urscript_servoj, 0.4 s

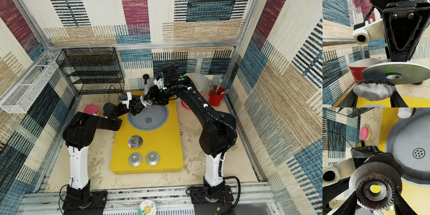R joints 25 108 111 -55 -35 34, 395 -22 269, 21 73 -65, 12 -68 -72, 53. L joints -19 124 66 87 55 -14, 427 9 237, 21 -94 27, -95 -25 -16, 45. Camera -147 -75 853, 64 -1 -77, -4 -100 -2
servoj([0.4283, 1.8869, 1.9368, -0.9633, -0.6141, 0.5934]) # right
rq_move(110) # right
servoj([-0.3358, 2.1686, 1.1549, 1.5196, 0.9679, -0.2463]) # left
rq_move(130) # left

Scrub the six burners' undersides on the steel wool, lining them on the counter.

servoj([0.5697, 1.5891, 1.5890, -1.1183, -0.2653, 0.3186]) # right
rq_move(179) # right
servoj([-0.3314, 2.1680, 1.1531, 1.5236, 0.9754, -0.2450]) # left
rq_move(143) # left
